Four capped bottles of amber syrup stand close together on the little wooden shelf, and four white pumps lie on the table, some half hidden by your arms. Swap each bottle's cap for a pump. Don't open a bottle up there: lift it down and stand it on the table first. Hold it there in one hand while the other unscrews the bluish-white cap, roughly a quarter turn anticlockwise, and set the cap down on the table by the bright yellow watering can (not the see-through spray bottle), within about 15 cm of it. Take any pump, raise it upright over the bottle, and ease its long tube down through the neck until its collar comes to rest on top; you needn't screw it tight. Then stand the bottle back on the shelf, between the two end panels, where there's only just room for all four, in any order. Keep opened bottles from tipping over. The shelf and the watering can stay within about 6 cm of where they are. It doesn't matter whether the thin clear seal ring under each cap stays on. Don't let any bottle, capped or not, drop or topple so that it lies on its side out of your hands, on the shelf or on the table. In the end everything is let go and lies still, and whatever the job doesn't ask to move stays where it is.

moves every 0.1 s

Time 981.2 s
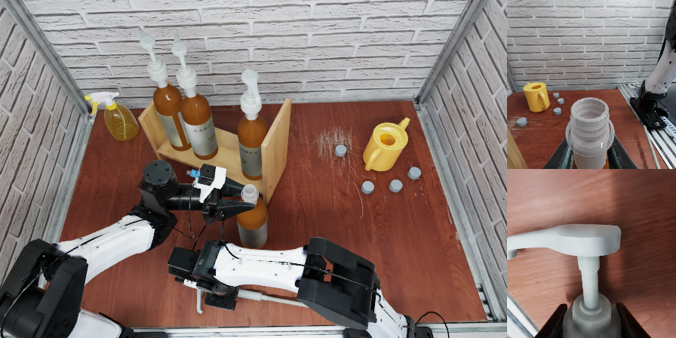C559 R486722291502600500519500598044 L504663327600501497497500400030

R511448497501499508490
R512427497502499514490
R512416497503498517490
R514417500503498519490
R516422502503498519490
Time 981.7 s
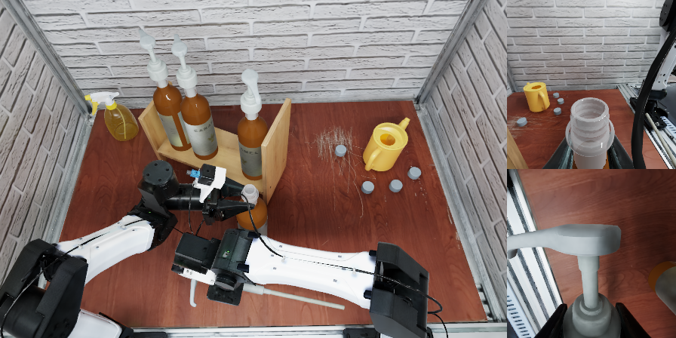C559 R487695291482598505519499598044 L504663327600501497497500400030

R517426506504499521490
R517425509504499524490
R517424511505500526490
R517424511506500527490
R516425511506501527490
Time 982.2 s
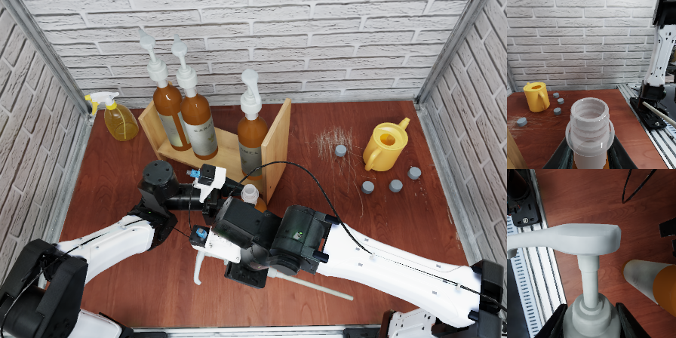C559 R495667296455589511523499597044 L504663327600501497497500400030

R514424511507501528490
R512419512508502529490
R511415512509503530490
R510411512510504530490
R511410512511504530490
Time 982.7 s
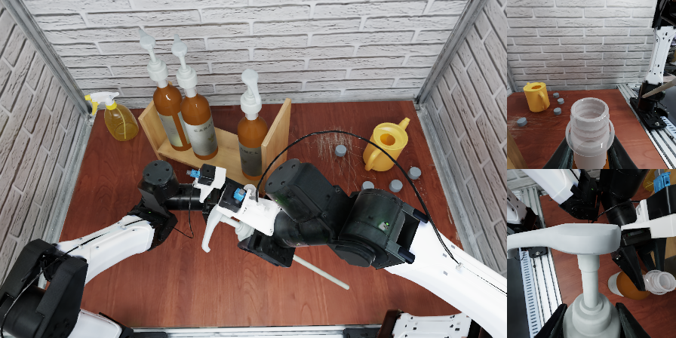C559 R501640301432570521530500595044 L504663327600501497497500400030

R511410512511505530490
R511410512511506529490
R510409511512507529490
R510407512513507529490
R509407515514508528490
